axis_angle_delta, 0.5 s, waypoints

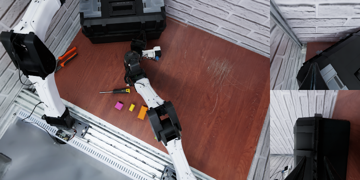R 537 160 106, 99 15 -1, -1 -2 -100, 43. L 598 464 204, 79 1 -62, 0 -100 -1, 0. Camera 143 3 754, 20 10 -97, 44 -90 -1

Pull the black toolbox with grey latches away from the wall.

right position: 2.2 0.4 0.0; rotation: -0.05 0.30 0.95 1.3; gripper: 4.4
left position: 0.4 0.2 -3.0; rotation: -0.67 0.68 0.31 1.6
